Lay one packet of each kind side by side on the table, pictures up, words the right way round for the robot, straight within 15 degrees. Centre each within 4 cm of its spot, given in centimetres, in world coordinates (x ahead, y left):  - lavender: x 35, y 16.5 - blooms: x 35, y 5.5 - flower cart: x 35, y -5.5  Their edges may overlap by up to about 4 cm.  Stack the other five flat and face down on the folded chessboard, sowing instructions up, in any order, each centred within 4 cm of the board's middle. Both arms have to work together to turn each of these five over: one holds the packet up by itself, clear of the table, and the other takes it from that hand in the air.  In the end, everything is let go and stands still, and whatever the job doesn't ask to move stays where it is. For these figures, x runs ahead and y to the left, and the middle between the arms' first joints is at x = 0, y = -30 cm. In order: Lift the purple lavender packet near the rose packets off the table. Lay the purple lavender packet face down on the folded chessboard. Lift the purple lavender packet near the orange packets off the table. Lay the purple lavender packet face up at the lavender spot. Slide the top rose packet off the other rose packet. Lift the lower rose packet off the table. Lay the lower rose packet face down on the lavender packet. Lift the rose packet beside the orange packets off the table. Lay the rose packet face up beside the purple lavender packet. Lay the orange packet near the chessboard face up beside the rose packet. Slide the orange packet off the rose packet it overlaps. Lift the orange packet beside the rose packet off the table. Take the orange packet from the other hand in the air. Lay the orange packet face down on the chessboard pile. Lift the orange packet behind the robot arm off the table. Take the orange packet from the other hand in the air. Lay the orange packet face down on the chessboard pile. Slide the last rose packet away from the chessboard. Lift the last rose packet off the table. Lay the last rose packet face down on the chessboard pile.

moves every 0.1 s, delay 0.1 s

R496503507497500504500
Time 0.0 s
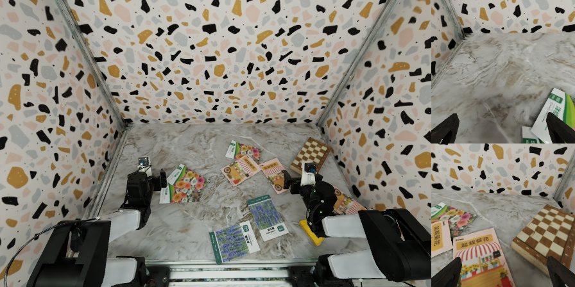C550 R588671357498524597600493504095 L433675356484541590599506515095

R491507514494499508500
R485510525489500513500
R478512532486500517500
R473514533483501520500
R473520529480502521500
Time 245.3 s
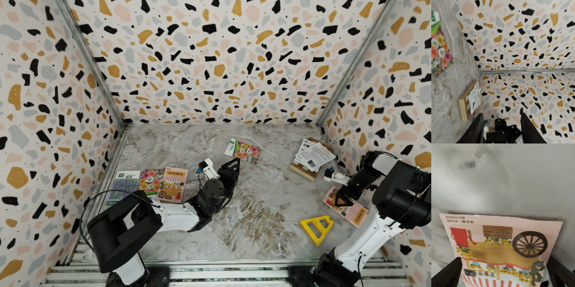C550 R640695337489599490573515566094 L524645350549501587501400501039

R489507490
R488506489
R489507490499501500500
R489507490499501499500
R490508491500501498500
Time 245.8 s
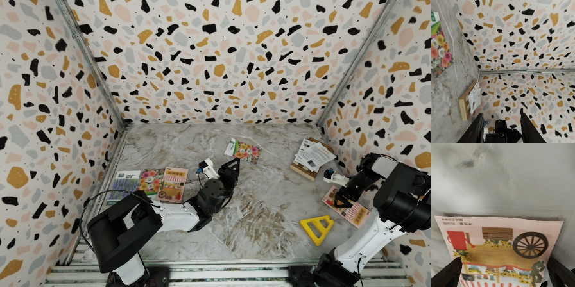C550 R640696336493600495574509567095 L524645350549501587501400501039

R491508491500502498500
R491508492500502498500
R492508493500502499500
R494508495500502499500
R494508496500501499500
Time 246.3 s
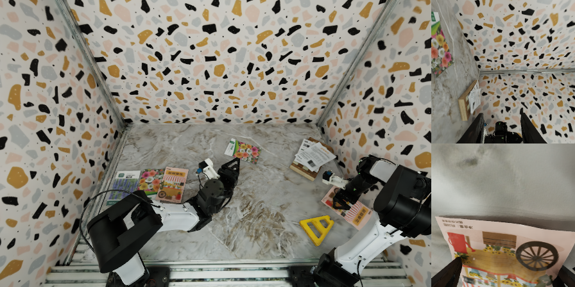C550 R639696335497600499574503567095 L524645350549501587501400501039

R494508496
R494509496
R495509496
R495509496
R494509496
R494509496
R494509496
R495509496
R494509496
R494509496
R495509496
R495508496
R495509496
R495509496
R494509496
R495509496
R495509496
R495509496
R495509496497501502500
R495510496496501503500
R495510496496501503500
R495510496496501503500
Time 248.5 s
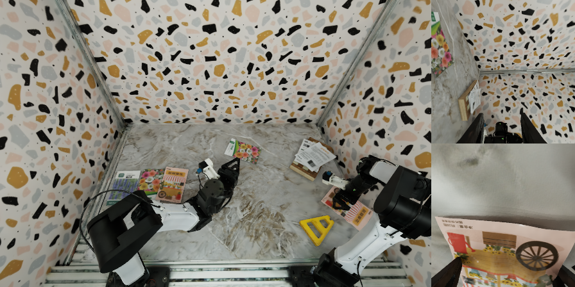C550 R639696335498600499574502567095 L524645350549501587501400501039

R496507497497501502491
R496505497497501502491
R496504497497501502482
R494505495497501502482
R494504494497501502482
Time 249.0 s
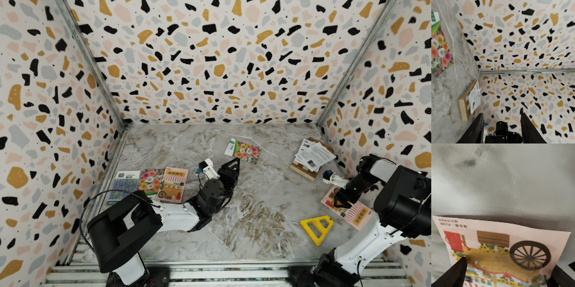C550 R639695336498600499574502567080 L524645350549501587501400501039

R492501493497501503482
R491499492497501503482
R491498491497501503482
R490496491497501503482
R490494491497501503482
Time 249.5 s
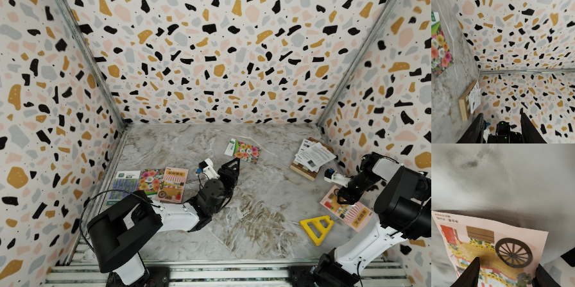C550 R640692336498600499574502567052 L524645350549501587501400501039

R489490491497501503482
R488486491497501503482
R488481491498501502482
R488477492499501502482
R488474493499501501482
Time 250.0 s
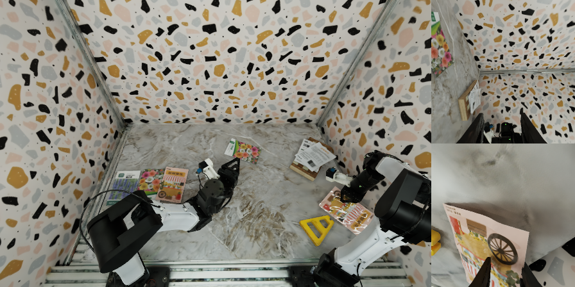C550 R637686333497600497574505567028 L524645350549501587501400501039

R489472495500501501484
R491472497501501500486
R493472500502501499488
R496470502503501498490
R499469505504501496491
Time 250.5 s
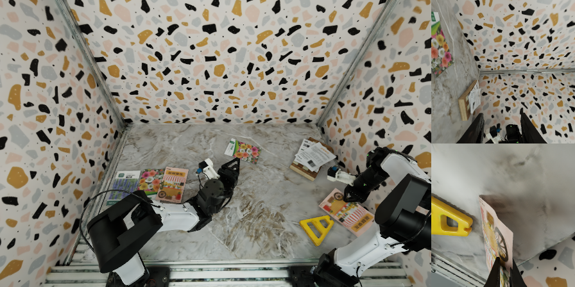C550 R632677328491599491573513567008 L524645350549501587501400501040

R505463519513502492494
R505455527520502489500
R503457525520502490500
R502454530524501490500
R500455535526501491497
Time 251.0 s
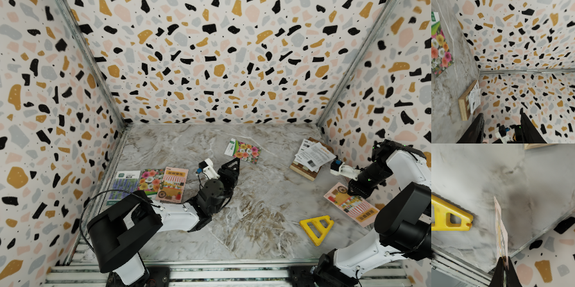C550 R632667331498600501574501567004 L524645350549501587501400501040

R499463532522501493497
R497459537525501493497
R496457541528501494497
R497461536525501495497
R495458539527500495497
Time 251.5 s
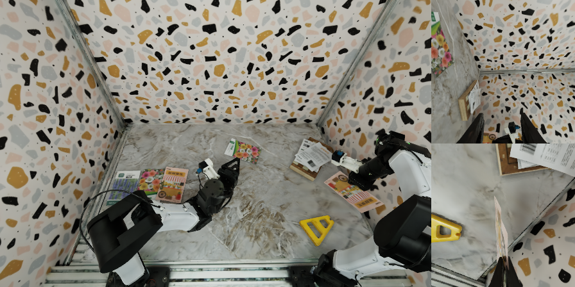C550 R630659339504598521573483566004 L524645350549501587501400501040

R493457542529499496497
R493462538526499496497
R490460540528498498497
R487460542529498499497
R488464537525498499497
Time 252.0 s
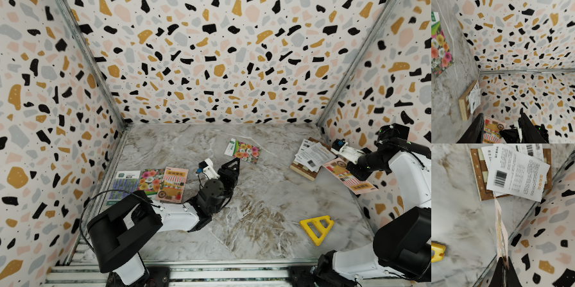C550 R628651349507590542571466562004 L524645350549501587501400501040

R485461539527497500497 L503505503497503502510
R483458542529496501497 L507510505495506505510
R485461537527496501497 L508510505495506505505
R481458539528495502497 L512513512492510505500
R478455541530494503497 L516518518490513507500
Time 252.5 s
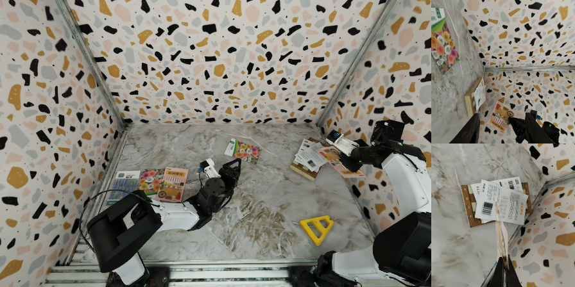C550 R622646360503580560569455557004 L525648350552507585505400505049

R479457536528495502497 L515517517490512506500
R475455537529493503497 L515522515487513506500
R472453538530492504497 L516525513485515506500
R476455533528493504497 L513521512487513505500
R471454532528491505497 L510522513485513504500
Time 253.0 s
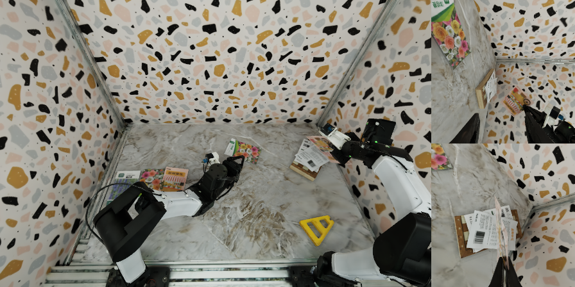C550 R614642370494566574567447552004 L529654358562521576514402516049

R467454532529490506497 L509524512483515504500
R470456528526491506497 L508519510485512503500
R466458526527489507497 L504519510483512502500
R463460526527488508497 L503520507481513501500
R467465522524489507498 L503516506484512500500
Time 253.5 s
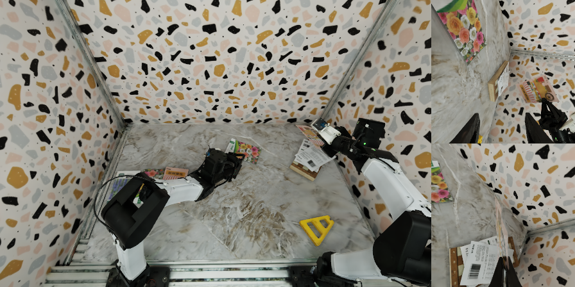C550 R604638378481550584566443549004 L531661363570536562521407530049

R462467521524487508498 L499516507482511499500
R460469519524486509498 L499516504480512499500
R464471515521487508498 L500512503483510498500
R460474512521486509498 L496510503482510497500
R458474509521485510498 L495510501481510496500
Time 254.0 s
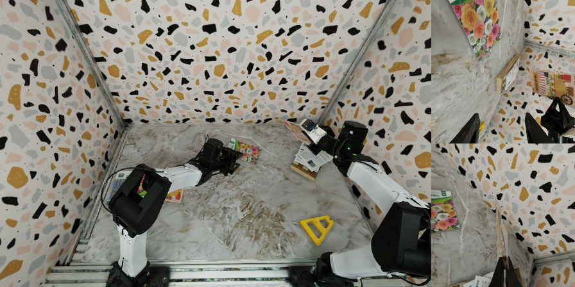C550 R590639384465535587564442550004 L530666368576546546525414545049

R460475506520485509498 L496508502482509496500
R458479502518484509498 L494506502482509495500
R458480498518484509498 L493504500481509495500
R458482496518484509498 L493503500481508494500
R458488492516484509498 L491501500481508494500
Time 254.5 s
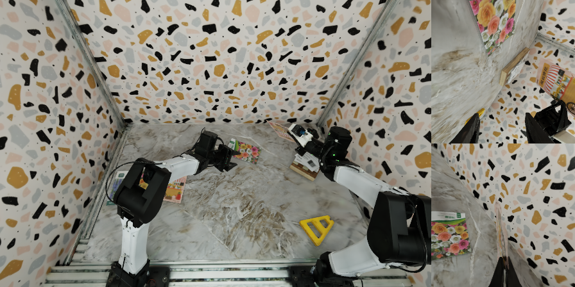C550 R578642385449523583562443554004 L528668370581549531525422557049

R460489489515484509498 L491500498481507493500
R459490486515483510498 L490499498481507492500
R470483490514487508498 L493499496485506494500
R472486487512487507498 L493498497485506493500
R472488483512487507498 L493496497484506493500
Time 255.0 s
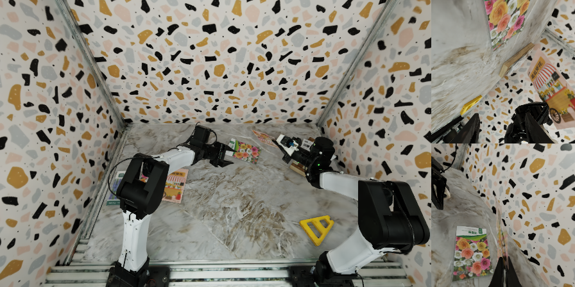C550 R563650381432514572556446563004 L523668373587547516524432569049

R466497478510485508498 L491494500483506491500
R473496482509488507498 L491495499485504493500
R475495482508488507498 L491494498485504493500
R479491482509489506498 L493494497485504492500
R478493480508489506498 L493492499485504492500
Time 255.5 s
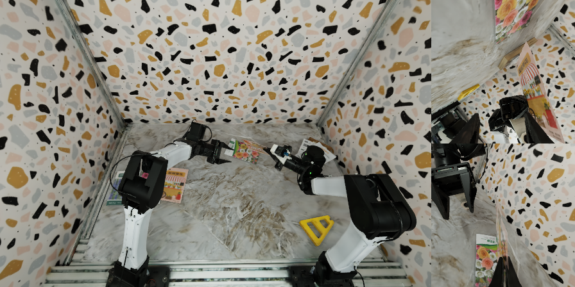C550 R554657375423509563551450570004 L520667374590543508523439576049

R479496481507490505498 L492493499486504492500
R483491485507492505498 L493494498487503494500
R487489488508493505498 L495495497489503494500
R489487489508494504498 L497495497490503495500
R490489490507495504498 L498496498491502495500
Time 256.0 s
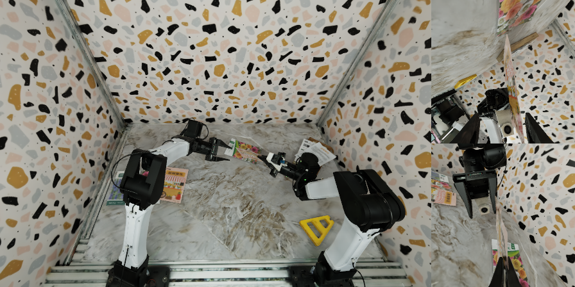C550 R548662368416507554545452575004 L518665375593536500521446582049

R490488491506495504498 L497496499491502496500
R491488492506496504498 L497496499492502496500
R492489492506496503498 L496496500492502496500
R492490492506496503498 L496496500492501496500
R493489493506496503498 L496496499493501497500
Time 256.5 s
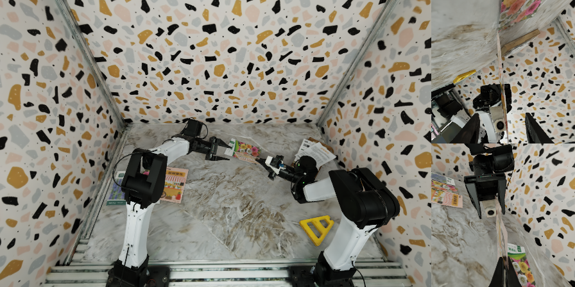C550 R546664366414505551543453577004 L518665375594534497520450584049

R494487495506497503498 L497497499494501497500
R495485496506498503498 L498497499495501497500
R496484497506498502498 L498497499495501498500
R496485497506498502498 L498498500495501498500
R496485498506498502498 L498498500496501498500
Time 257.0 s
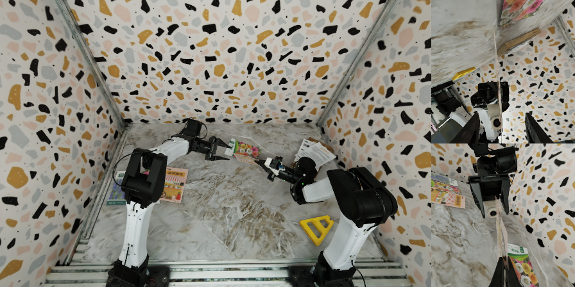C550 R545665365413505550542454578004 L518664375595532496520452585049

R497486498506498502498 L498499499497500499500
R498488499505499502498 L499500498
R499491500504500501498
R500494500
R500497500
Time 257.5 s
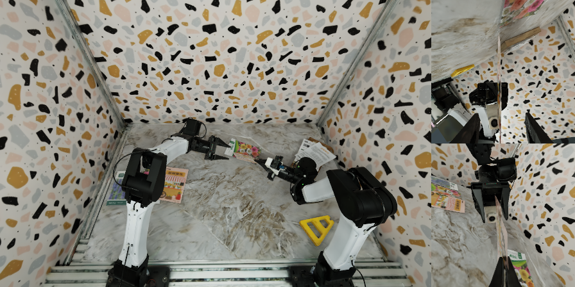C550 R544662364412501548542451577004 L517664376595531495519454587049

R500498501
hold
hold
hold
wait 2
L500498500
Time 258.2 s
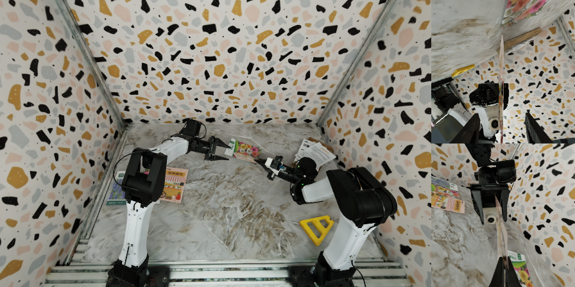C550 R544662364412501548542450576004 L517664375595531495520455587049

L500498500
L500498500
L500498501
L510500500
L518502500
L519504501
L522506501501500500496
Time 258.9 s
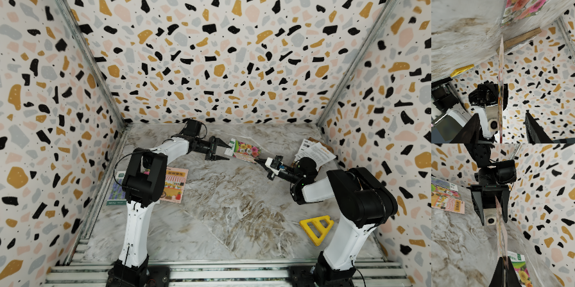C550 R544662364412501548542450576003 L519664375595530495519455587049

L519509502
L515511504
L513513505
L512513504
L510512504
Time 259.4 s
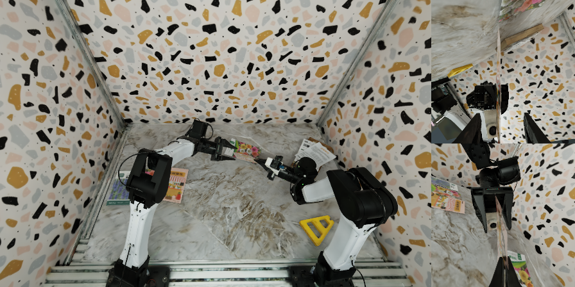C550 R544662364412501548542451576003 L525664374595530494519454587046

L511511504501499501491
L511511504501499501491
L511512504501499501493
L509510504500499501482
L507509504501499501484
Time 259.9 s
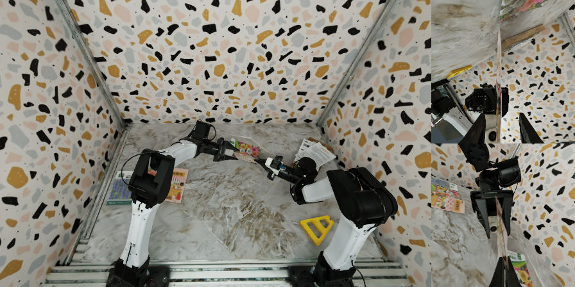C550 R544662364413501548542451576003 L527665374595530494519454587032

L505508504501499501492
L504508504
L504508504
L505508504
L504507503501500501491
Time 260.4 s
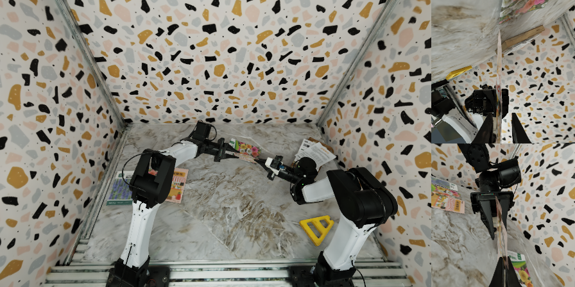C550 R544662364413501548542451576003 L528666374595530495519454587020

L503503503501500500491
L502498503501500500488
L501495503502500499490
L500496502501500499495
L500498501
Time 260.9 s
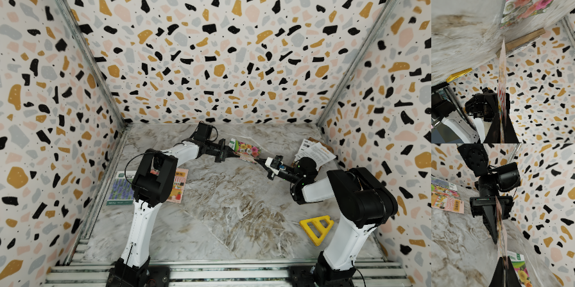C550 R544661364413501549542450576003 L529668375595531495520455587004

L500498501
L500498501
L500498501
L500498501
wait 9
R500501499499500500538
R500501499499500500538
R500501499499500500525
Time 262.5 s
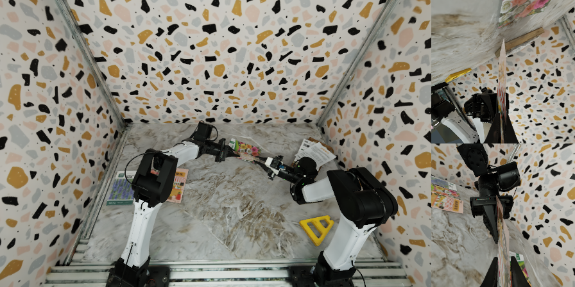C550 R544661365413501549542450576015 L529667375595531495519454587004

L499503496
L499504496
L498504496
L498504496
L499504496
R507499496 L499504496
R514499492 L499504497
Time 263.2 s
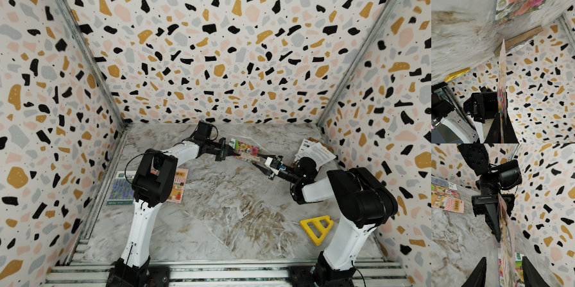C550 R544662364413501549542450576040 L529667376595530496519453586004

R525499486 L499502498
R533499483
R520485486500504499510
R502469488499506497510
R493471493500505497506
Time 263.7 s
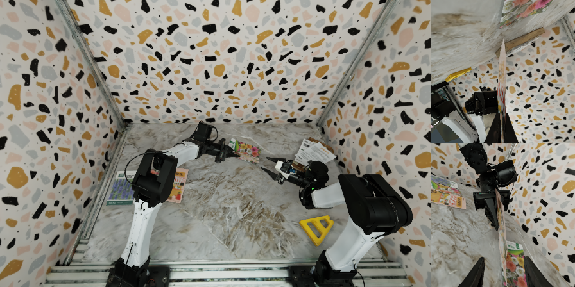C550 R552659359414502551544452576047 L529668375595531495519455587004

R489477494497509494500
R489491496491513492500
R487491488489516489500
R489488482491517486500
R497497477490518483500 L505493494503497506497
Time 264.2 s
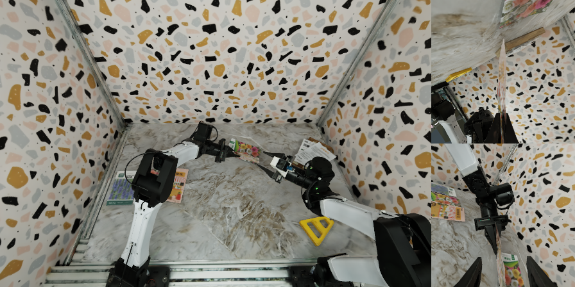C550 R544643351417506556546448572050 L529668375595531495519455587004

R503506475489519480500 L511487487505494512497
R508512485490516483500 L511485487506494512497
R513513483492515481500 L512476486509493513497
R517515479494515480500 L507477488511491514497
R515510478496512481500 L502485490508490514497
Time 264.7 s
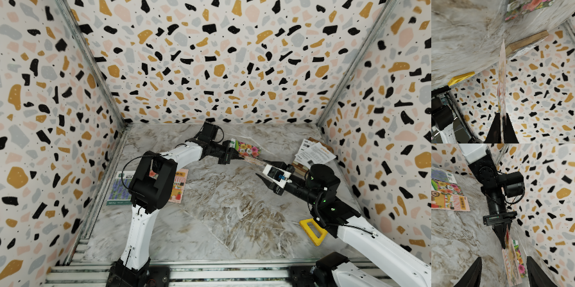C550 R542640339429524566547446570050 L533664369591541499522453586004

R515506481499510482500 L500485487509489516497
R517510489499511482500 L498484484511488518497
R514510495499509486500 L493482479513488521497
R511505501500507491500 L491479479514488521497
R508499506501505495500 L490484489512490516497
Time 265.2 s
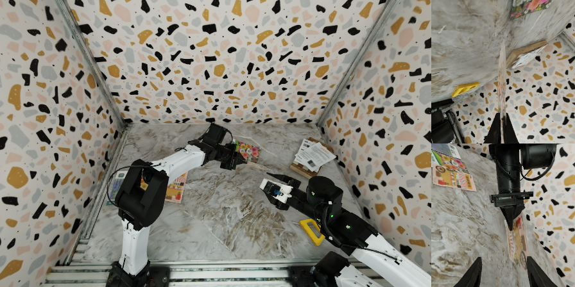C550 R545643329439538570541440568050 L534658360581557512524449583004

R504495506502503497500 L486490493510490514497
R502492506503502498500 L484496495508490514497
R501490506504501499500 L484497493508491513497
R500490505504500499500 L488491492508493511497
R500494503 L490489495508494508497
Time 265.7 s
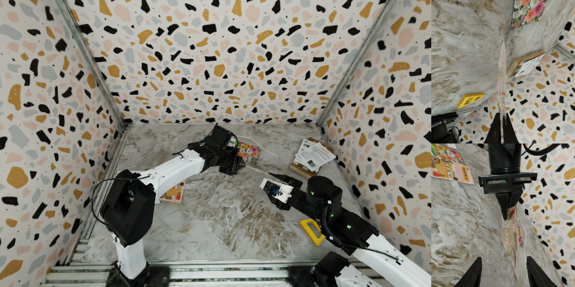C550 R546644330443540572541438567050 L531655354569568524526445579004

R500496503 L490490498507495507497
R500497502 L490492498506495506497
R500497501 L491493497506496506497
R499496501 L492491496506496506497
R499497501 L492490496507496506497
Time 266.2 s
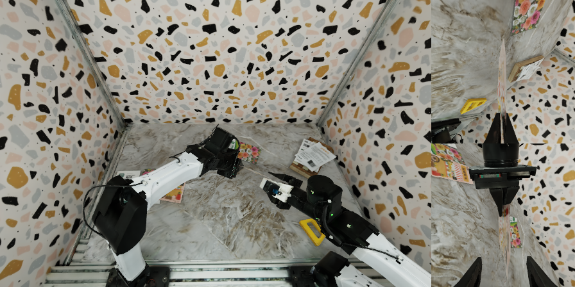C550 R546643330443540572540437567050 L529654351564571529527443578004

R499497500 L494490498506497504497
L495492501505497503497
L496494503504497502497
L497495503503497502497
L497495502503498501497
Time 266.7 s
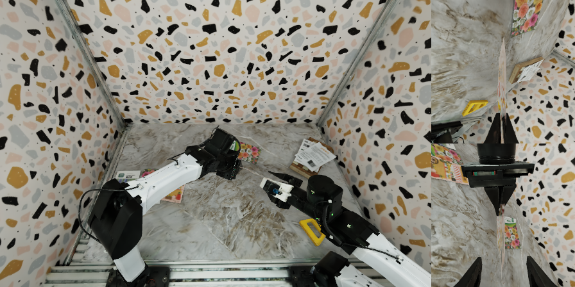C550 R546643330443539572540437566050 L528653350561572532528442577004

L498494502503498501497
L499494502503499501497
L499494501
L500496501
L500497501
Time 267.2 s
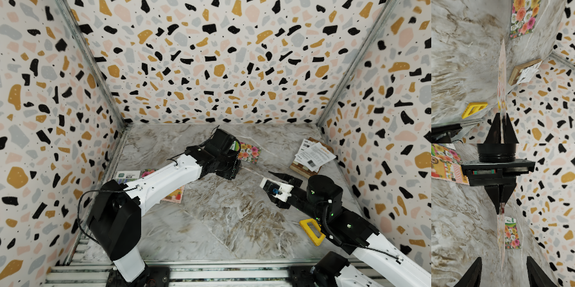C550 R546643330443539572540437566050 L527652350559573534528441576004

L501498501
L501498501
L501498500
L501498501
L501498501
L501498501
L501498501
L501498501
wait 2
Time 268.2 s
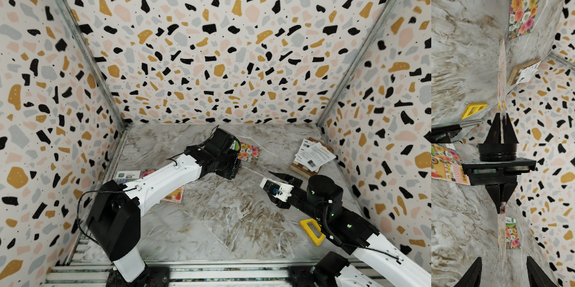C550 R546642330443539572540437566050 L527651350559572535528440575004

hold
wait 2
R494505508
R489508514
R487510518499501501500
R487509518500501501495
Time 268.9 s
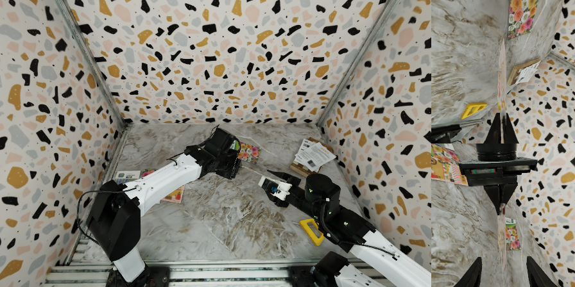C550 R545644333443539572541437566050 L527651350559572535528440575004

R489504514502500501495
R490498512503500502500
R491499510
R492500509
R494500506
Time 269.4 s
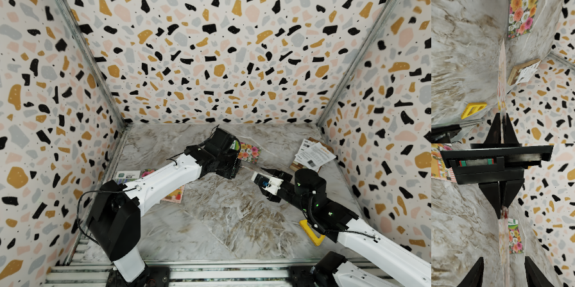C550 R541647338444540572541438567046 L527651350559572535528440575004

R494501506501500500491
R493502506501500500491
R493503507501500500494
R495502505501500500483
R497500503501500500491
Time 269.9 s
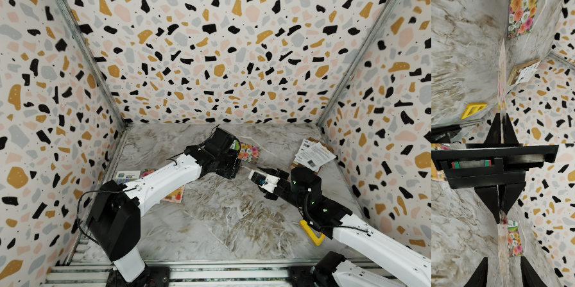C550 R540648340443540572541438566033 L527651350559572535528440575004

R498500502501500500492
R498500501
R498501501
R498502501
R498502501
